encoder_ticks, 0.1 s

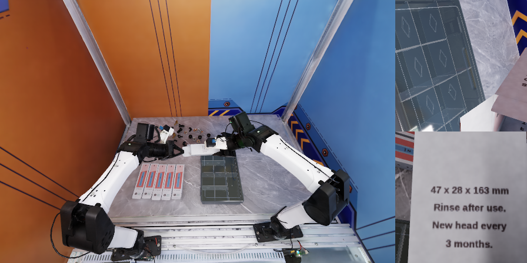R joints 27 84 79 -46 -26 -61, 307 -66 243, 31 64 -71, 92 -2 38, 48. L joints -17 83 71 -38 47 -22, 308 85 249, 22 -82 -54, -32 -58 75, 1. Camera -123 35 847, 67 -4 -74, -10 -99 -3
2354,3003,2943,1528,1755,1355,48,1856,2987,2860,1610,2579,1801,1

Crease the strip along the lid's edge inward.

2390,3012,3006,1465,1822,1379,36,1820,3000,2903,1564,2492,1790,0
